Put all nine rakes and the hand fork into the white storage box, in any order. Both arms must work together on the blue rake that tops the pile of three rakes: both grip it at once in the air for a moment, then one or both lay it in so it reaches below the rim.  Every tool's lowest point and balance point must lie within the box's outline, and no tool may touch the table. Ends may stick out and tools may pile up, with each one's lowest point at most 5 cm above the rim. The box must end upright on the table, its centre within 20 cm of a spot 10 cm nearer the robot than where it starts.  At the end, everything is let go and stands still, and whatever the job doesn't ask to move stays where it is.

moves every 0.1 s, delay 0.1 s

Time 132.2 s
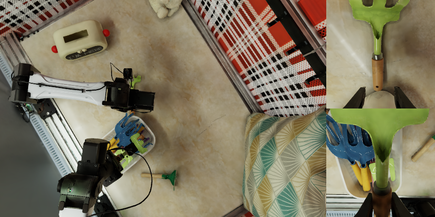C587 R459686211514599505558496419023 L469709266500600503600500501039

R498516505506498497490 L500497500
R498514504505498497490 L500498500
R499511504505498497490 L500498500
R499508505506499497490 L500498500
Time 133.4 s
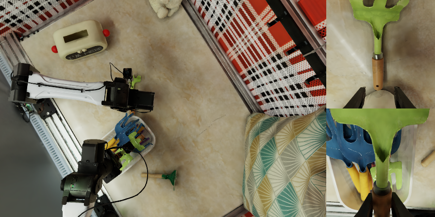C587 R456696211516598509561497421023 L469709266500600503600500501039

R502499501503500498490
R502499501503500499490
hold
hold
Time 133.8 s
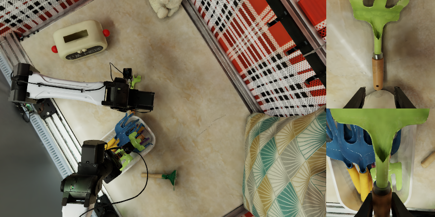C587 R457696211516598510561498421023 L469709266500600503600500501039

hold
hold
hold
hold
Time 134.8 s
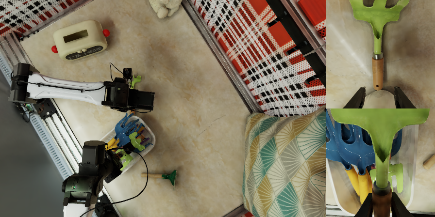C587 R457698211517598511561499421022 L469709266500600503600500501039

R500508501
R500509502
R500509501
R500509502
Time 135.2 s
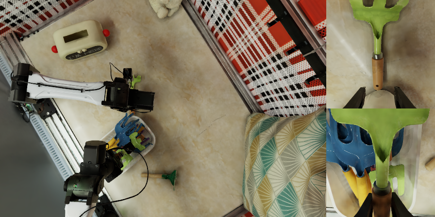C587 R457701211517598512561499421022 L469709266500600503600500501039

R500509502
R500509502
R500510502
R500511502
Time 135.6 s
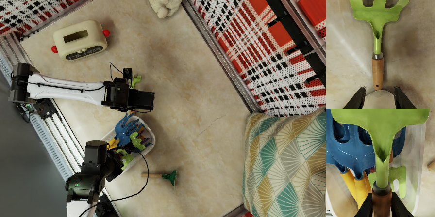C587 R457703211517598512561499421022 L469709266500600503600500501039

R500510502
R501511502
R501512502
R500512501
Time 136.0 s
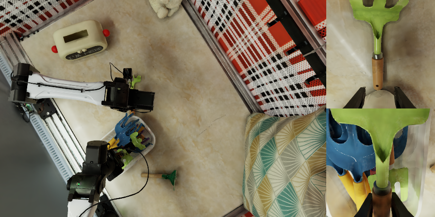C587 R457705211517598513561500421023 L469709266500600503600500501039

R500513501
R501513501
R501514501
R501514501
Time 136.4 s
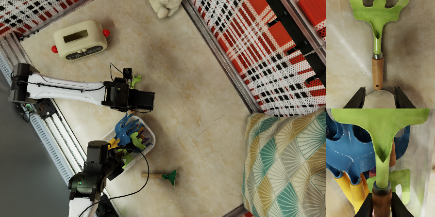C587 R457707211517598513561500421023 L469709266500600503600500501039

R501514501
R500514501
R499516499
R500500500500500500490
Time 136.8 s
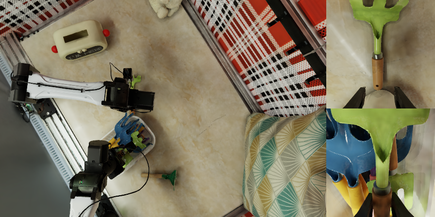C587 R457709212518597515561501421023 L469709266500600503600500501039

hold
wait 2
R500501500500500500515 L497509500
R500501500500500500515 L494519500499501500500
R500501500500500500513 L494527500
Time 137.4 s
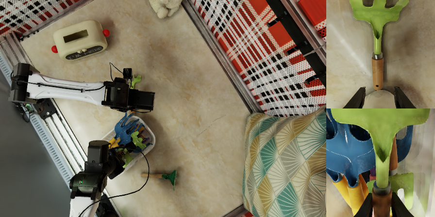C587 R457709212518597515561501421029 L469709266500600503600500501039

L497528500
L504524499
L505521499
L504521500
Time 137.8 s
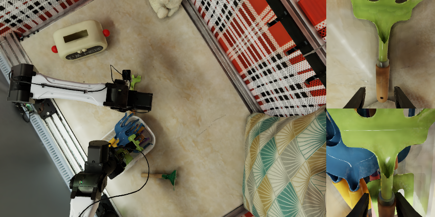C587 R457709212518597515561501421036 L467715266500600503600500501039

L501521500
L500521500
L499522500
L498522500
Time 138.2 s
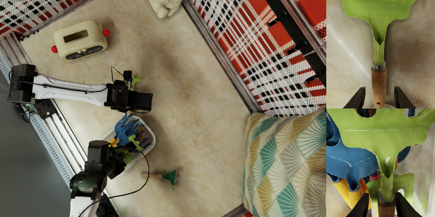C587 R457709212518597515561501421036 L468718266502600503600498501039

L498522500
L497521501
L497519501
L496519501500500503500
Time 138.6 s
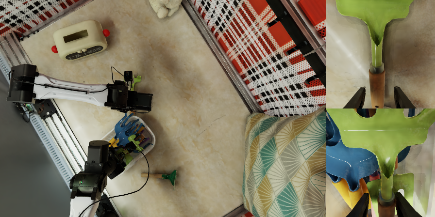C587 R457709212518597515561501421036 L469719266503600503600497501039

L495519501500500503500
L494519501500501504500
L495517501500501504500
L496515501500501503500
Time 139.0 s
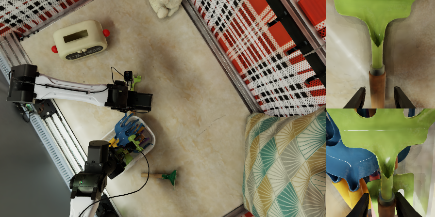C587 R457709212518597515561501421036 L469720266503600503600497501039

L497512500
L498506500
hold
hold
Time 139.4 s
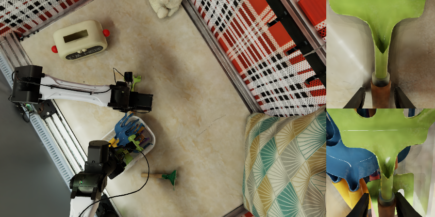C587 R457709212518597515561501421036 L467724266501600503600499501039

hold
hold
R498485498 L500499500500500500461
R497470497 L500499500500499500461
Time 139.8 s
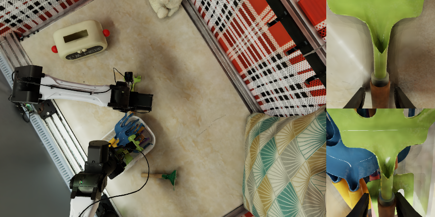C587 R457709212518597515561501421036 L468724266501600503600499500030

R496463498 L500499500500499500479
R499454494501502500500 L500499500500499500479
R501455487499504500500 L500499500500500500479
R503457481497505500500
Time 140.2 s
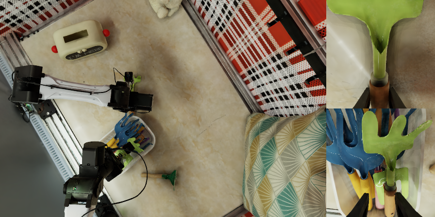C587 R457700213518597517561503421036 L468724266501600503600499500022

R512471471497510500500
R521485463496515500500
R525494460496517500500
R527502459496518500500 L500486501
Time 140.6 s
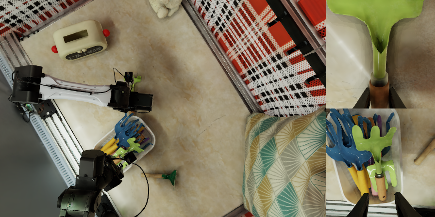C587 R460690206519597516554503416036 L468724266501600503600499500022

R527506459496517499500 L500472503
R526506462497516499500 L500464504
R525505464497516499500 L499454504
R525504466498516498500 L496448503
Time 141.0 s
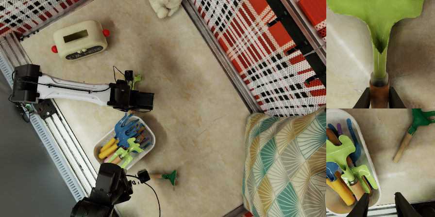C587 R468691196521597510539501408036 L468720267501600503600499501022

R526505466498516498500 L494442502
R525505466498515498500 L494437501
R525505467498514498500 L492435501
R525505468498513498500 L491436501
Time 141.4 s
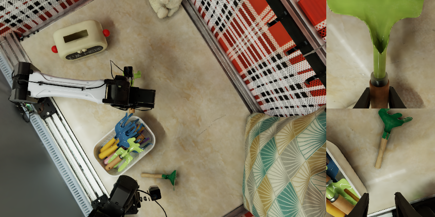C587 R476693185523597505520500402036 L470708267500600503600500501022

R518503477499508498500 L489450500
R518503477499508497500 L486454496500503500490
R520503477500509497500 L483456492500505499490
R525504471500512496500 L485449487501507497490
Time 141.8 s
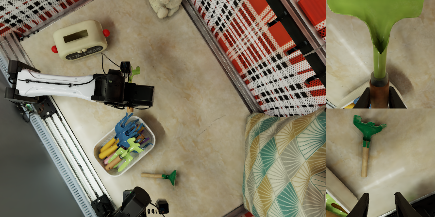C587 R483695175525597500504499400036 L470692268502600503600498501022

R520502479500508497500 L488457489501506496490
R511500490500503498500 L486459479501511494490
R505499499 L482464473502515494490
R503499501 L483465472503516493490
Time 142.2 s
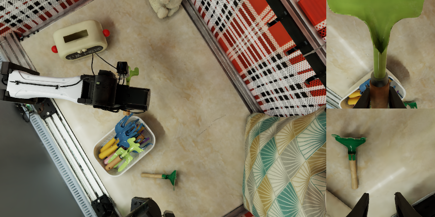C587 R488696169526596497493499400036 L469683263506600502600494495022

L483465467504518491490
L483468466505520491490
L486473472505517492490
L486478470506518493490
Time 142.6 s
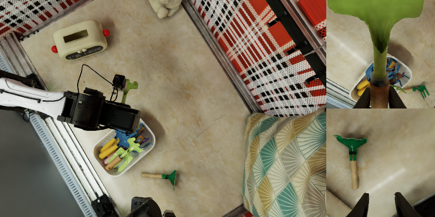C587 R489696169527596497494499400036 L465677251511599502597489477022

L487482469507519494490
L489483474506517494490
L488482470506518493490
L488482469506519492490
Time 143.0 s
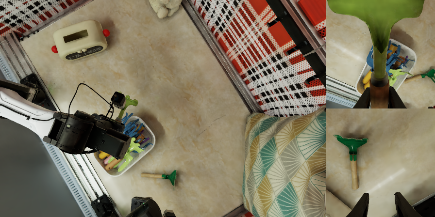C587 R489696169527596497495499400036 L461675239514599504591489459022

L490482475506516492490
L490488471506518494490
L492494470507518495490
L494498475508516496490
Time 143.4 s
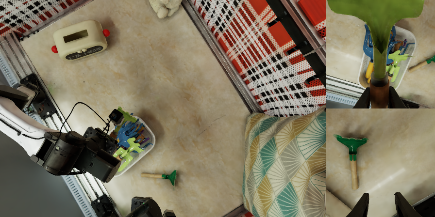C587 R489696169526596497495499400036 L458674230517598505583489445022

L495514479509513499490
L497528485510510502490
L498536488510509503490
L502529490508507502490
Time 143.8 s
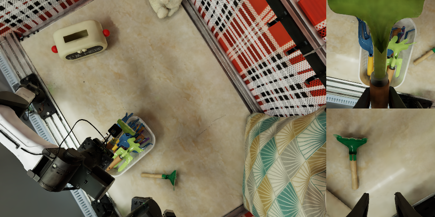C587 R489696169526596497495499400036 L454679222516598510574494433022

L504525490505506499490
L505520492503505496490
L504519494503504496490
L504514493501504495490
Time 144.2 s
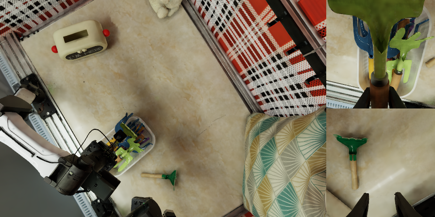C587 R489696169526596497495499400036 L453689220511598515571502430022

L506507492500504493490
L505505494500504494490
L505501495500503493490
L505499495500503493490
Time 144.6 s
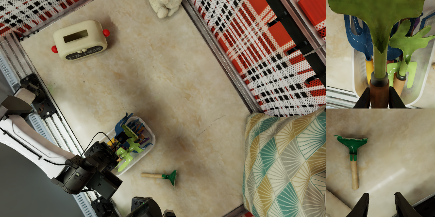C587 R489696169527596497495499400036 L453695219511598515570503429022

L504499496500503494490
L503498496500503494490
L503496496500503494490
L502493497500503494490
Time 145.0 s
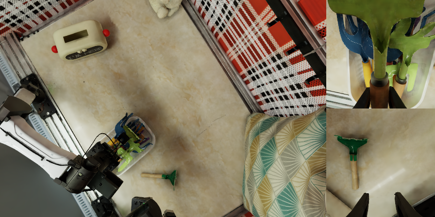C587 R489696169527596497495499400036 L454698218512598516569503428022

L503490497500503494490
L502489498500502495490
L502489499500502495490
L502489499500502495490
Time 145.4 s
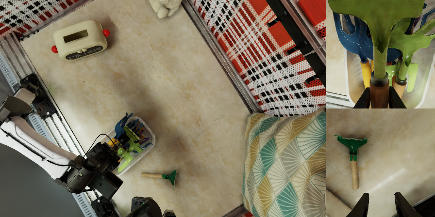C587 R489696169527596497495499400036 L454699218513598516569503428022

L502489499500502495490
L501490499499501496490
L501493500
L500498501
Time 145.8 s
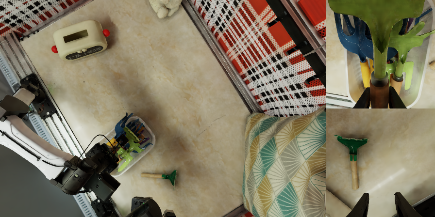C587 R489696169527596497495499400036 L454696217517597515568499427022

L500502501
L500503500
hold
hold
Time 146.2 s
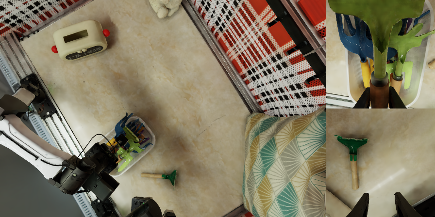C587 R489696169527596497495499400036 L454696218518597515568499426022

hold
L501504500
L501507500
L500508500
L500510500
L500510500
L500509500
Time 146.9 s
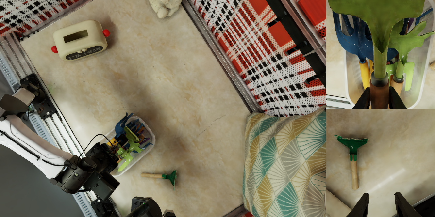C587 R489696169527596497495499400036 L454698218518597515568499426022

L500510500
L501509500
L501508500
L501508500
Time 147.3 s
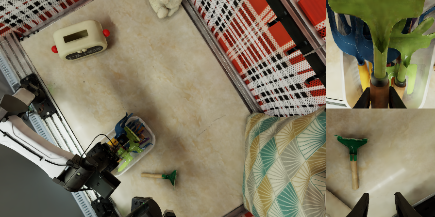C587 R489696169527596497495499400036 L454701218517597515568499426022

L500509500
L500509500
L499510500
L498512500
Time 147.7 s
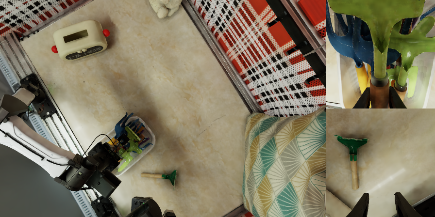C587 R489696169527596497495499400036 L455702218519597515568499426022

L498513500
L500500500500500500490
L500500500
hold
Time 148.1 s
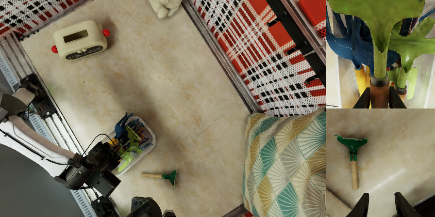C587 R489696169527596497495499400036 L455703218520597516568497426022

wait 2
R500500500500500500523 L499500500500500500515
R499500500500500500523 L499500500500500500515
R500500500500500500513 L499500500500500500513
hold
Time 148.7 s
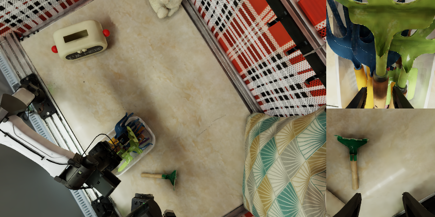C587 R489696169527596497495499400058 L455703218520597516568497426034

hold
hold
hold
hold
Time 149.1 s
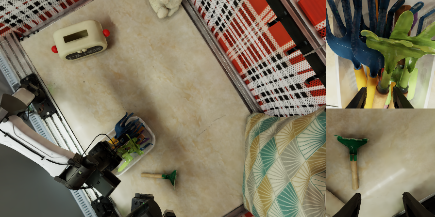C587 R489696169527596497495499400059 L455703218520597516568497426035

R500500500500500500477 L498485499
R500500500500500500477 L496470498
R500500500499500500487 L496461497
L493457503
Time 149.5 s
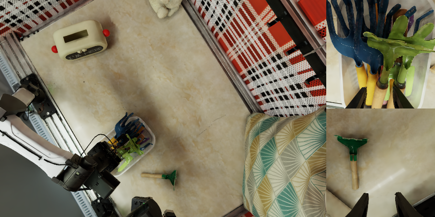C587 R489696169527596497495499400037 L455698217521597515567496426035

L489460513
L487462519502499504500
L489473531502499503500
L490485541
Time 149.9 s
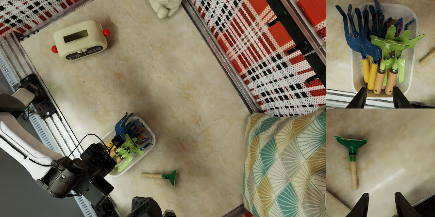C587 R489696169527596497494498400036 L454686218522596514567495426035

L491496551502500503500
L495501537
R500505511500500500523 L501504530
R500511523500500500523 L503507530
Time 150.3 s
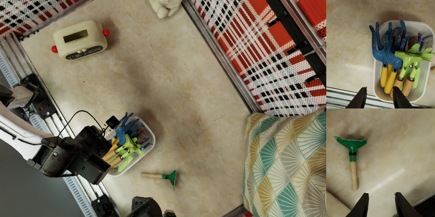C587 R489696169527596496494498400041 L451683233520597517569499427035

R501515534501500500513 L501509537
R504511528 L503504529
R507512529503503497500 L504504528497501497500
R508514532503503497500 L504508528497502498500
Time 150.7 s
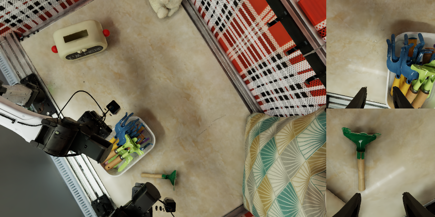C587 R488701177525597495496496400059 L450685245519597518569500428035

R507519539502502497500 L501513535498502499500
R507514530503502498500 L504509527498502499500
R508518520503502497500 L505516521498503498500
R510521511504502497500 L506523517497503498500
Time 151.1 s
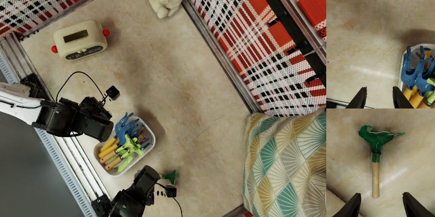C587 R490707186525597495496496400059 L449688256518597518569501428035

R508527506502502498500 L504529518497503498500
R505529502 L506525517497501498500
R504527500 L509513508497502496500
R505524499 L510504500497502495500
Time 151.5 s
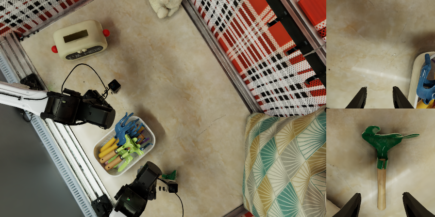C587 R491713189526596496495497400059 L447696263516597518568502427035

R505522497 L509500497498502496500
R504519496 L506500498498501497500
R502517496 L504501498
R501516496 L504501499
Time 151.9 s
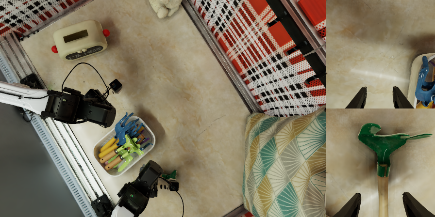C587 R493718189527596497493499400059 L449696263519597517567500426035

R501516495 L502501499
R501516495
R500515495
R499512495
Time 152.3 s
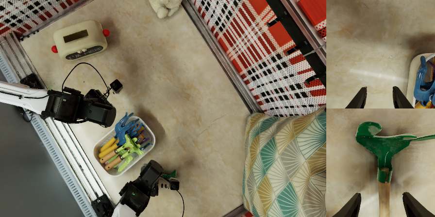C587 R494721189528596497493499400059 L449696262520597516567498426035

R499510494
R498508494
R497508493
R496508493
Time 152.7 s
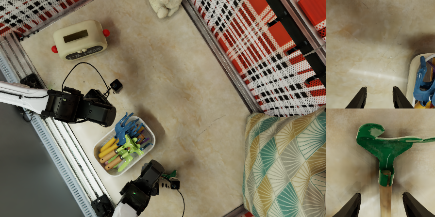C587 R494722189528596498493500400059 L450696262520597515567498426035

R496508493498498502500
R497506494
R499503497
hold
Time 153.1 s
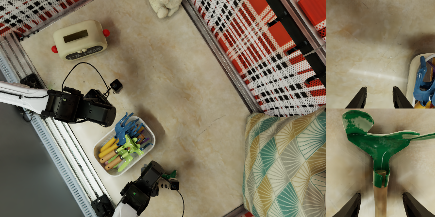C587 R494723188528596496494498400059 L450696262520597515567498426035

hold
R498501500
R498501500
R498501500
R498501500
R498501500
R498501500
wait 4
R499501500500501500460
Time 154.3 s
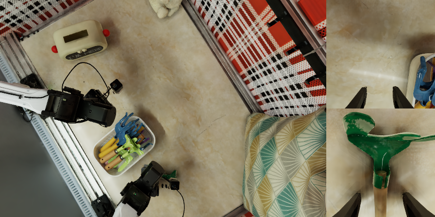C587 R494723188528596497495498400059 L450696262520597515567498426035

R499501500500500500460
R499500498499500500460
R499497498499501500480
R499497498499501500484
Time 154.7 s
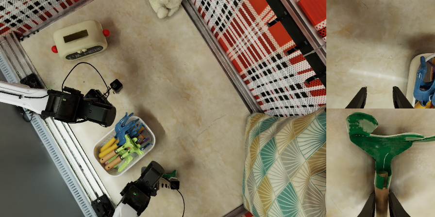C587 R494724188528596498495500400017 L450696262520597515567498426035

R499497498499500500484
R499497498499500500484
R499479498
R499461498
R500440499
R504425502
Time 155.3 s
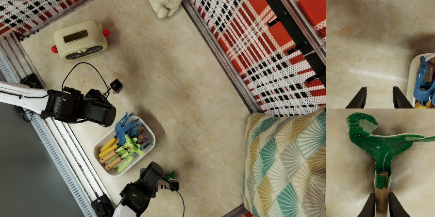C587 R492720187525597496495497400017 L450696262520597515567498426035

R502420500
R498421495
R488424496497496500490
R480426500498492499490
